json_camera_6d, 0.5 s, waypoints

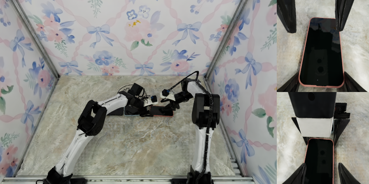R 157 82 974, -78 42 47, -4 -77 63, 58. L 83 119 1009, 75 43 51, -1 77 -64, 74. Camera 872, 0 -63 -78
{"right": {"position": [0.157, 0.082, 0.974], "rotation": [-0.628, -0.475, -0.617, -0.037, -0.773, 0.633], "gripper": 0.058}, "left": {"position": [0.083, 0.119, 1.009], "rotation": [0.664, -0.471, -0.581, -0.009, 0.772, -0.635], "gripper": 0.074}}

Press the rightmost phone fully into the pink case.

{"right": {"position": [0.180, 0.076, 0.951], "rotation": [-0.692, -0.439, -0.574, -0.048, -0.765, 0.643], "gripper": 0.094}, "left": {"position": [0.083, 0.119, 1.009], "rotation": [0.665, -0.471, -0.580, -0.009, 0.771, -0.636], "gripper": 0.067}}
